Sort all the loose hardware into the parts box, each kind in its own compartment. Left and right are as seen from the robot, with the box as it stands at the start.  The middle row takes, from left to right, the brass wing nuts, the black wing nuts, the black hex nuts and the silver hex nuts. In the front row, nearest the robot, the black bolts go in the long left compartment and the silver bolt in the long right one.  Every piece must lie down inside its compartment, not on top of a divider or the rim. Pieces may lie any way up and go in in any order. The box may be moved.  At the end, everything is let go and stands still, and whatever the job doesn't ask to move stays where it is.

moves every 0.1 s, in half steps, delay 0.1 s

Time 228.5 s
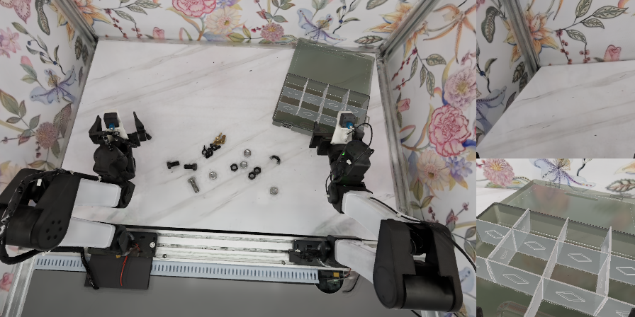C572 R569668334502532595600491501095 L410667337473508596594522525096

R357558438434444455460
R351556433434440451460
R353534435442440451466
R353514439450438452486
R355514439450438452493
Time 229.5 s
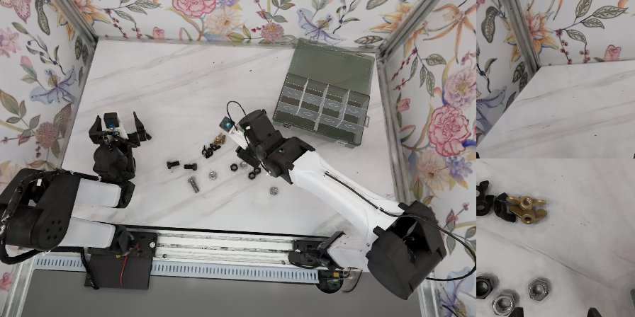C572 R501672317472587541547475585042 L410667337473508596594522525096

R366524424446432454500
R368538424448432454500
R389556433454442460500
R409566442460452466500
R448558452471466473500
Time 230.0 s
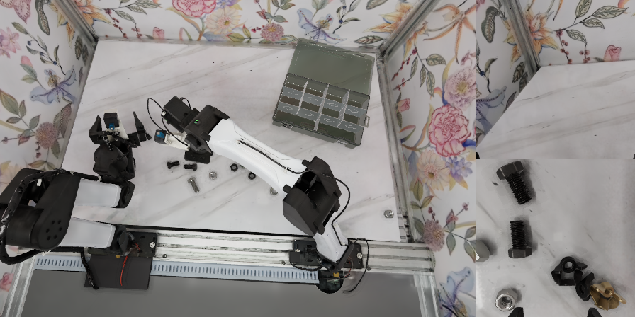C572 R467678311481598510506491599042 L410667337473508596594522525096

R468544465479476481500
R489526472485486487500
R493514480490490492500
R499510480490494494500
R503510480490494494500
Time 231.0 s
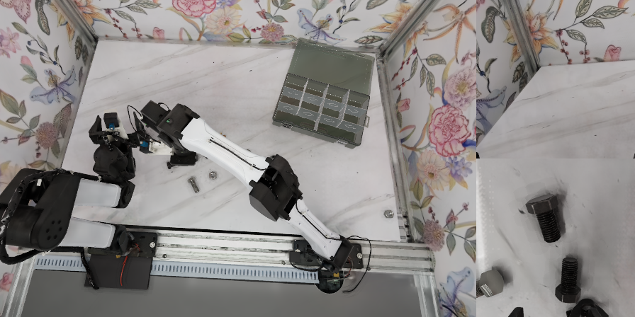C572 R461683309487599502497497600042 L410667337473508596594522525096

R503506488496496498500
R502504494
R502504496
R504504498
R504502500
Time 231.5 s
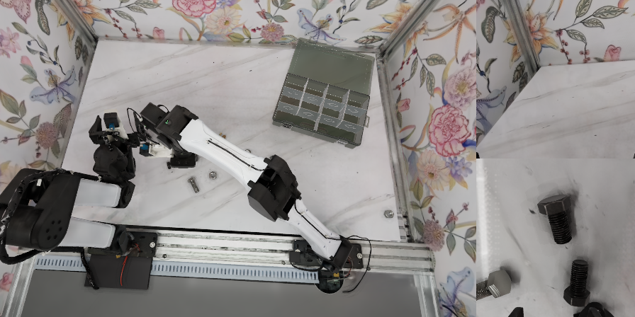C572 R461684308487599500495499600042 L410667337473508596594522525096

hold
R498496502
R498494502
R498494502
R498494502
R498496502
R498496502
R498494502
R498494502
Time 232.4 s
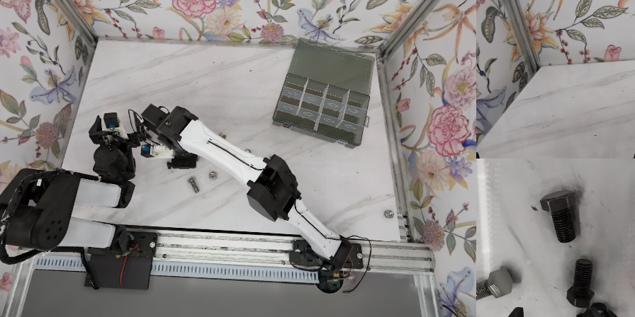C572 R462685307488599500495500600042 L410667337473508596594522525096

R498494502
R498494502
R500494502
R500494502
R494494508502502504500
R491492516502504508500
R489508533503508512500
R488526547503512516500
R494546540503512514500
R498554536500512510500
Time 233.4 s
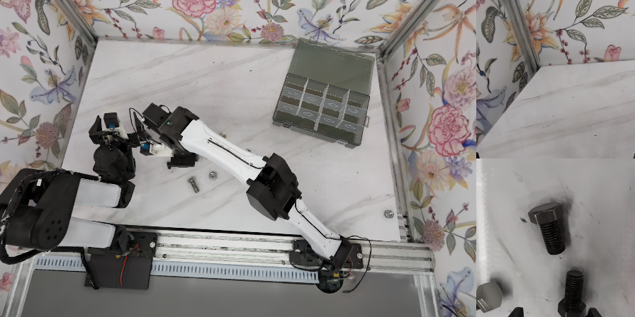C572 R461689311484599501497499600042 L410667337473508596594522525096

R495544522502508508500
R487530515502506508500
R490526508500504506500
R496520504498504502500
R498516502
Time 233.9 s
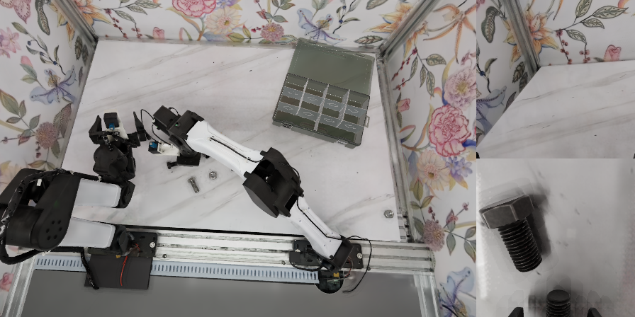C572 R461696313483598502499498600042 L410667337473508596594522525096

R500512502
R500512502
R502514502
R502514500
R502512500
R502512500
R502512500
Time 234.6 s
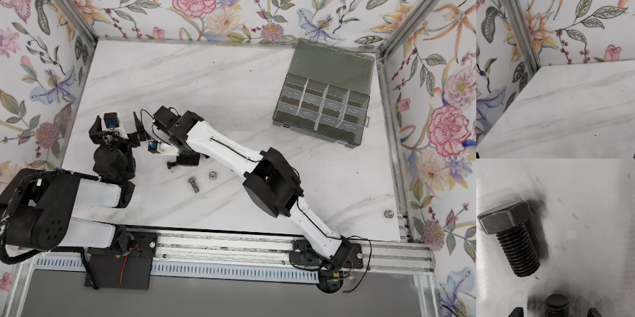C572 R461696313482598502500498600042 L410667337473508596594522525096

R502512500
R500512498
R502512498
R502510500
R502506500
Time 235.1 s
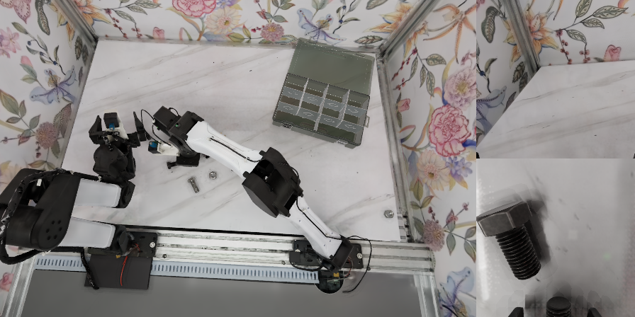C572 R461697313482598501501499600042 L410667337473508596594522525096

hold
hold
hold
R500502500500500500460
R500500500500500500460
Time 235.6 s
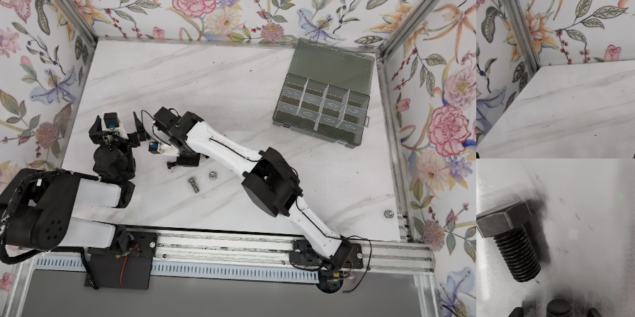C572 R461698313482598501501499600020 L410667337473508596594522525096

R500500500500500500480
R500500500500500500485
R500500500500500500485
R500502500500500500485
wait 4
R502490500
R502478500
R512434501
R522388503
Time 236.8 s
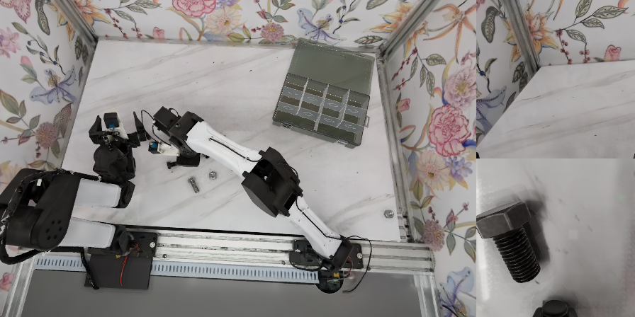C572 R461697313483599500501500600015 L410667337473508596594522525096

R555362518502504498490
R585352530504508498490
R632382542506508496490
R655402555512506495490
R669428558512504493490
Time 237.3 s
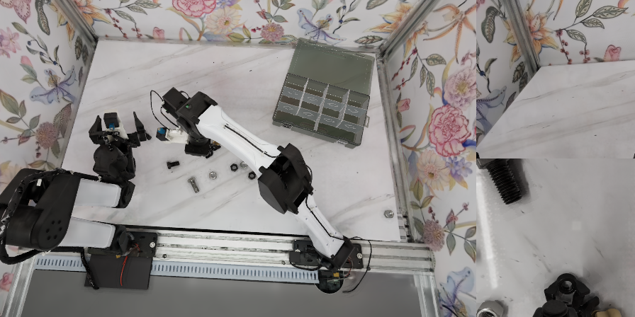C572 R478683318487599499508502600015 L410667337473508596594522525096

R665446563514504493490
R659456563516504493490
R659460559516504491490
R657454561516504491490
R657450563516504491490
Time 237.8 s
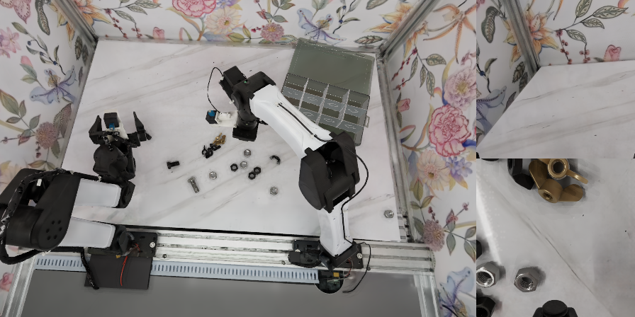C572 R512682329494600499519502598015 L410667337473508596594522525096

R659452563516504491490
R663454559516504489490
R657460559516504489490
R651464561518504489490
R625490554520502491490
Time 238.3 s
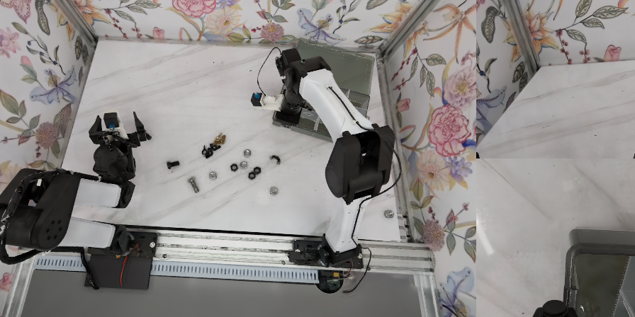C572 R545681342499600502530498595015 L410667337473508596594522525096

R600514551520502493490
R563544531514498493490
R535560516510496496490
R514556505506494496490
R510546502504494496490
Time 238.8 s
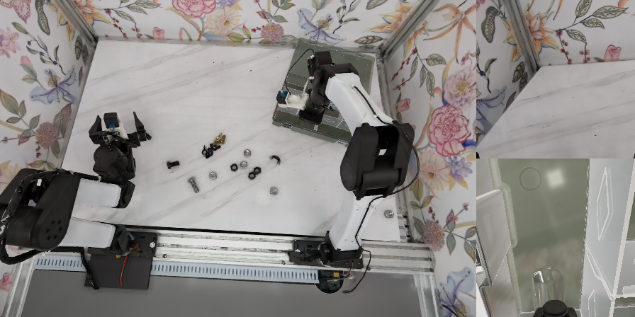C572 R559692345501600506533494594015 L410667337473508596594522525096

R508522504504496496490
R508506504504496496490
R506496506504496496490
R506494504
R506492502
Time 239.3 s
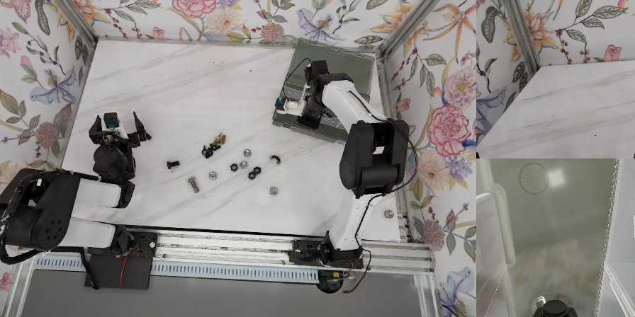C572 R559696345501600507533493594015 L410667337473508596594522525096

R506492500
R506492500
R506492500
R506492500
R506492500
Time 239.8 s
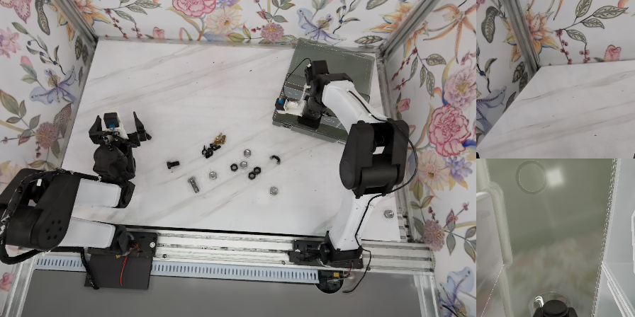C572 R559696345502600507531493595015 L410667337473508596594522525096

R504492500
R502492500
R500492502
R500494502
R500492502
R500494502
R500494502
R500494502
R500494502
R500494502
R500494502
R500494502
R500494502
R500494502
R500494502
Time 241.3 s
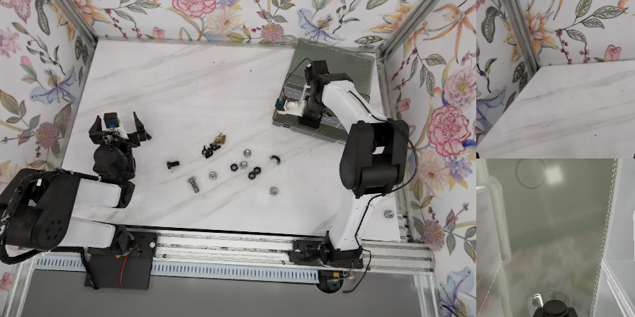C572 R560696345503600507531492595015 L410667337473508596594522525096

R498494502
R498496502
R498496504502500500514
R498496504500500500508 L498500498496500498500
R498486504500500500506 L496496494488500497500
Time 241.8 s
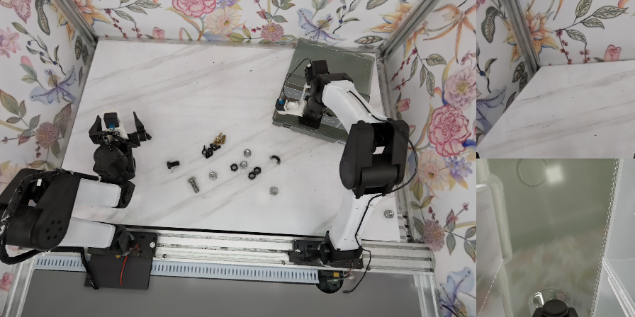C572 R560695345503600507531492595025 L410667337473509596594522525096

R498478500 L492492490480500493500
R492442496 L487490485465500490500
R486408495 L483504483449500486500
R461394488496496504500 L481524475431502483500
R439398471494492508500 L480544467417504482500
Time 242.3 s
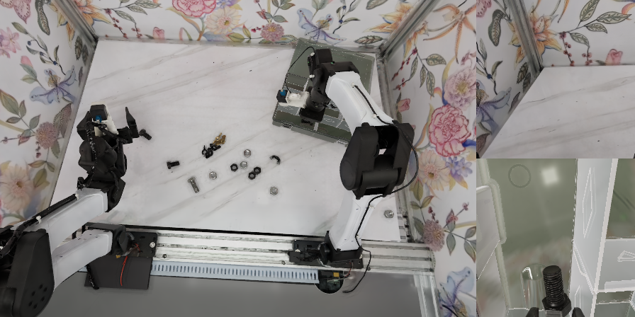C572 R559681349502599512530488595023 L407656336473518594595519524096

R393444445489486517500 L482560457409504480500
R361484430483484523500 L486562449409504478500
R340510423483480527514 L489556442411504476500
R332522424483478529514 L489542440415504476500
R336524425485478527508 L489536440417504476500
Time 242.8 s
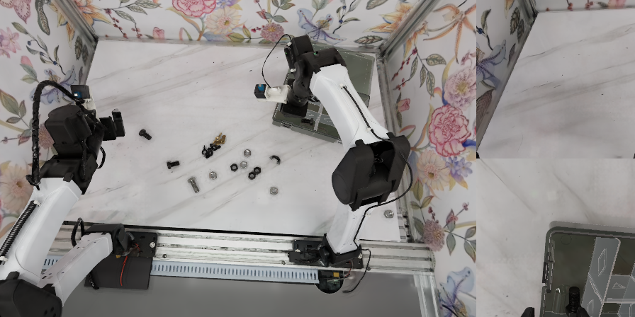C572 R533671339491599509517493598036 L402656332477559577597518516096

R337518431487478529500 L491530436419504476500
R337514435489478529500 L491524432421504476500
R337514437489478529500 L493518432421504476500
R335516439489478529500 L493512430423504476500
R333516444489478529500 L495506430423506476500
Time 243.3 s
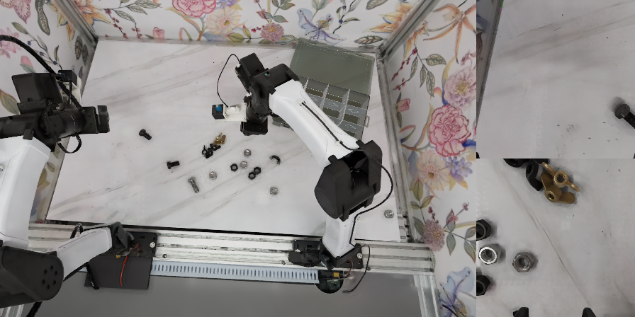C572 R502670326476597502498497600036 L397655327486588546599510511096

R329522448489478529500 L495504426425506475500
R327534448487476525500 L497500426427506475500
R329548448487476525500 L501502428435504479500
R329556448489476525500 L505500432441504481500
R354570455489480521500 L509502440455504484500
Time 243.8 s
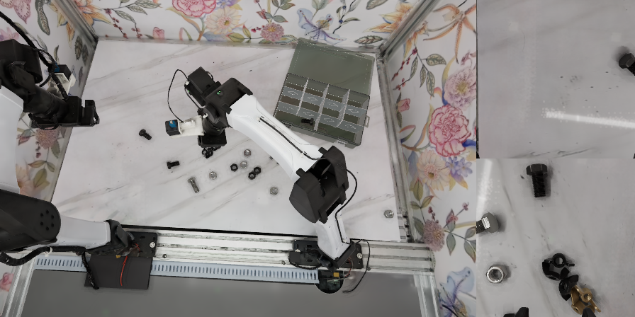C572 R470669315461592496480496598036 L393653322496599513600503507096

R374580464489482517500 L510500450467502487500
R411580476491488512500 L510502457478502491500
R437576485490492508500 L509500470484500493500
R459564490490496504500 L505500478488500495500
R469558489490498502500 L503500482490500494500
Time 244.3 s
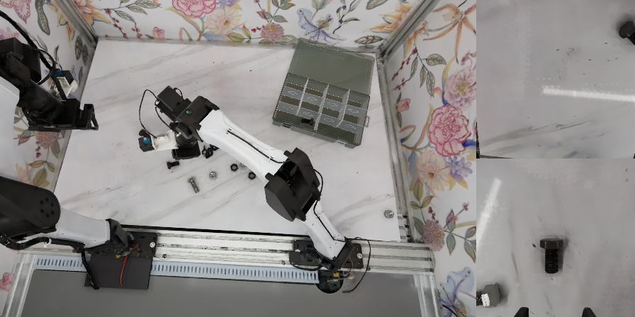C572 R455676310455589491471495596036 L394653318499600503600501506096

R476554491490498500500 L503502484490500494500
R480548491490498500500 L503502488494500496500
R482546491490498500500 L502502494
R484546491490498500500
R484546491490500500500
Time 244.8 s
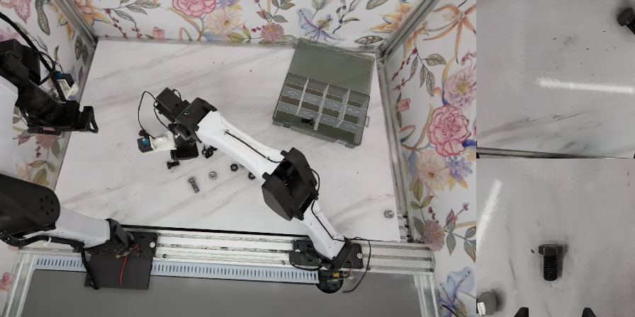C572 R454677310455589491471495596036 L394653316501600499600499506096

R484546491492500500500
R486542493492500498500
R492530492494498498500
R498516494
hold
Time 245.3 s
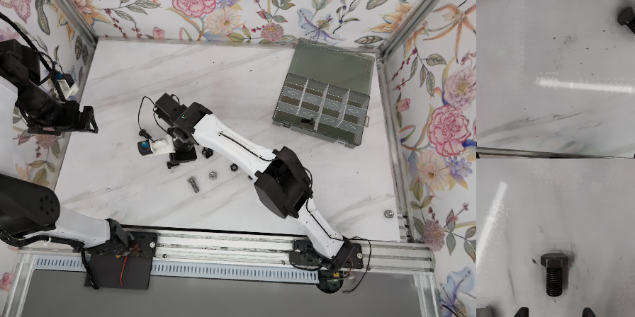C572 R452684309456589487471500596036 L394653316501600499600499506096

R500492502
R502492502
R502494502
R502494502
R502494502
R502494500
R502494502
R502494502
R502494502
R502494500
R502494500
R502494500
R502494500
R502494500
R502494500
R492510502502500502500
R484526505504500506500
R480546503504500504500
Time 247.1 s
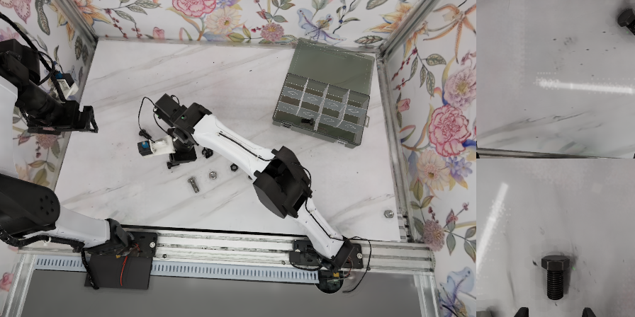C572 R451684309455588487471499596036 L394653316501600499600499506096

R480564499
R478564497
R480570495500500500500
R486570495
R492568494496502494500
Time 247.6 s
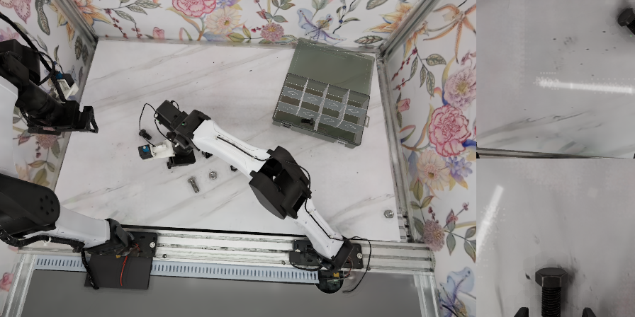C572 R448689309452587489470496595036 L394653316501600499600499506096

R498566494496502492500
R500562494494502492500
R500556492496502492500
R500554492496502492500
R502554492496502492500
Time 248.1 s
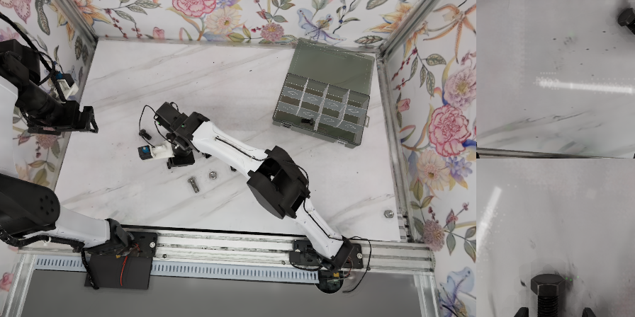C572 R448691309452587489470496595036 L394653316501600499600499506096

R502552494496500492500
R504548494496500492500
R504532498498500494500
R500510500
R498494502
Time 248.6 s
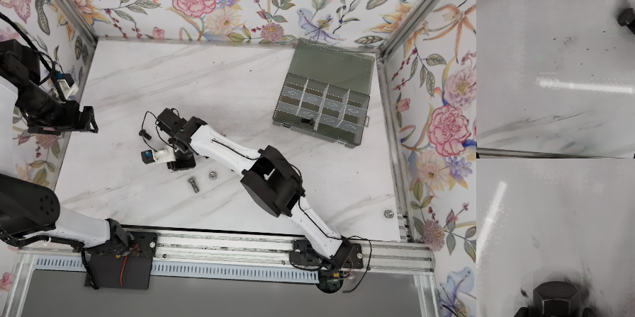C572 R448698308455588487470500595036 L394653316501600499600499506096

R498494502
R500494502
R500494502
R500494502
R500494502
R500496502
R500494502
R500496502
R500496502
R500496502
R500496502
R500496500
R498496502
R500496502
R500496502
R498496500500500500464
R498496500500502500464
R500496500500500500485
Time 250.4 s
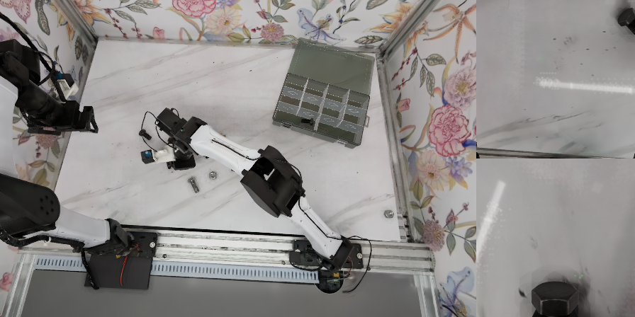C572 R449698308456589487470499596015 L394653316501600499600499506096

R498496498498500502485
R498496498498500502485
R498496498
R498496498
hold
R498496498
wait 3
R500488500
R502478502
R527436511500504498490
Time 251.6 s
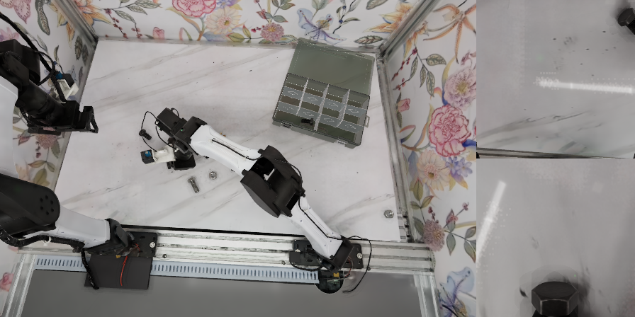C572 R449698308456589486470500596015 L394653316501600499600499506096

R547396518502506496490
R592364534502512492490
R627342552505518488490
R655372563505524484490
R671418564505524476490
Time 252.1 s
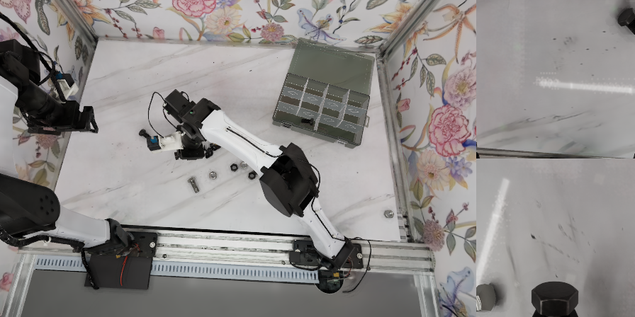C572 R463677315457590490480502598015 L394653316501600499600499506096

R681474554502524466490
R688514543498522458490
R686524540498520458490
R680514544500520462490
R676498548502520466490
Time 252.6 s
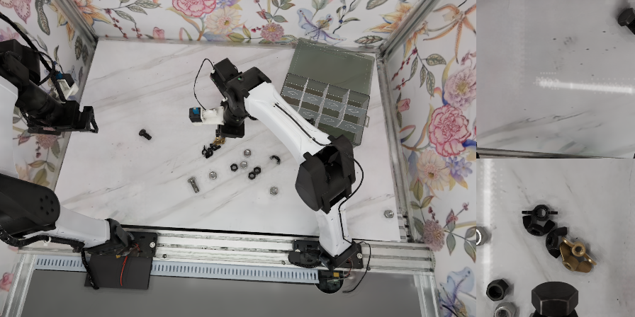C572 R497675328473596495501505600015 L394653316501600499600499506096

R672492550502520466490
R672492546500520466490
R672494544500520466490
R666492548501520468490
R664496551501520468490
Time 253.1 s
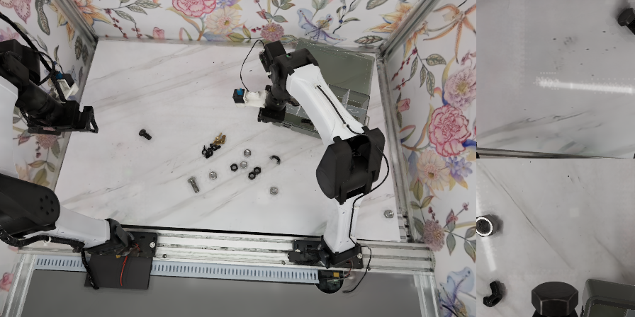C572 R529673340486599501521502598015 L394653316501600499600499506096

R640508548501516472490
R618528545497512474490
R575562529495506480490
R545582522497502484490
R520596505495496488490
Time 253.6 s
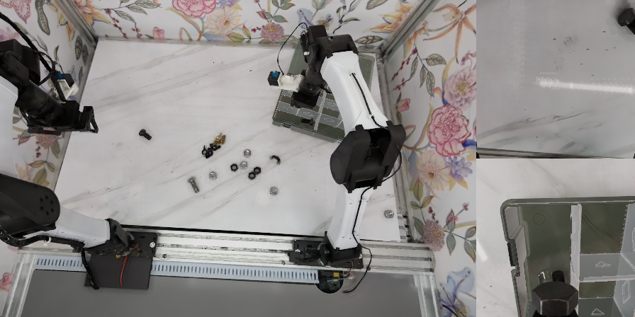C572 R550674350496600505534496594015 L394653316501600499600499506096

R514602499496496490490
R514588497496496490490
R514574495494496490490
R514554495494496490490
R514544491494496490490
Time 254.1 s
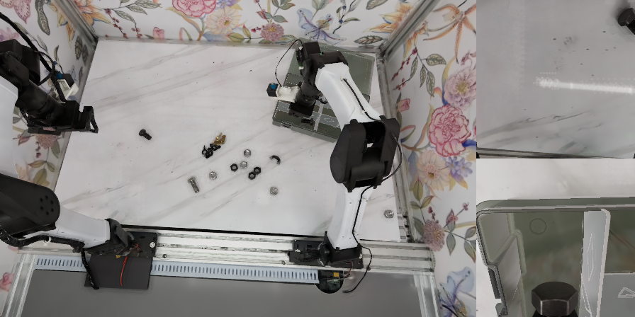C572 R550686350496600504534498594015 L394653316501600499600499506096

R515538487492496490490
R515536487492496490490
R514532489492496490490
R513532487492496490490
R513530487492496490490
R515530487492496490490
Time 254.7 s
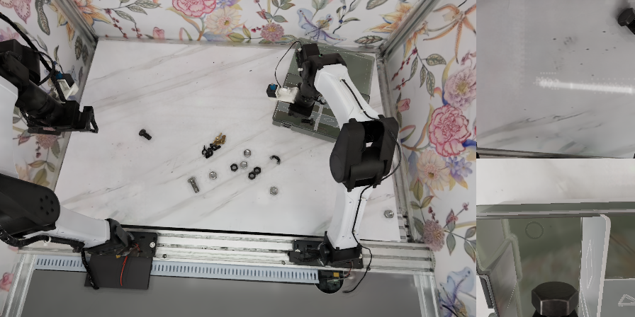C572 R550687350497600504534498594015 L394653316501600499600499506096

R513528487492496492490
R510520490494496494490
R506508496
hold
R500496502
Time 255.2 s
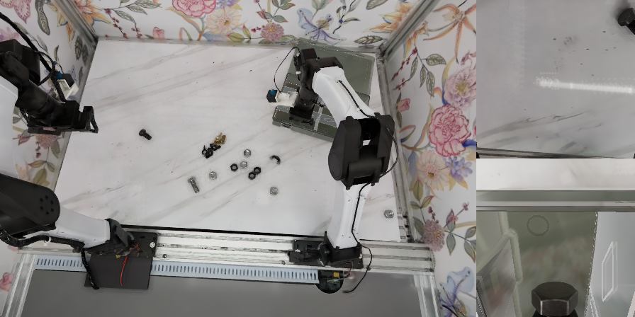C572 R552691348500600500531500595015 L394653316501600499600499506096

hold
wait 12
R500498500500502502514
R500498500500502502508
R498498500500500500506
hold
